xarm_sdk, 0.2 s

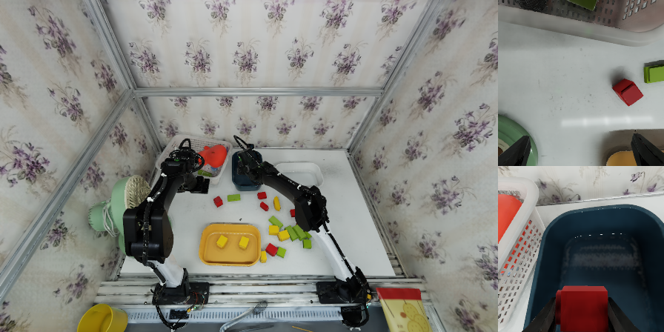R 545 67 95, 73 19 -66, 8 -98 -20, 42. L 369 287 141, 26 -1 -97, -5 -100 0, 89. Camera -123 64 889, 64 -1 -77, -1 -100 1
right.set_servo_cartesian([544.8, 67.2, 94.6, -163.4, -46.7, -7.6])
right.set_gripper_position(398)
left.set_servo_cartesian([368.8, 286.7, 140.9, -179.9, -14.9, -2.8])
left.set_gripper_position(850)

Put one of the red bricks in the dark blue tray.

right.set_servo_cartesian([565.5, 75.3, 110.2, -158.4, -52.8, -8.5])
right.set_gripper_position(0)
left.set_servo_cartesian([368.7, 286.7, 140.9, -179.8, -14.8, -2.9])
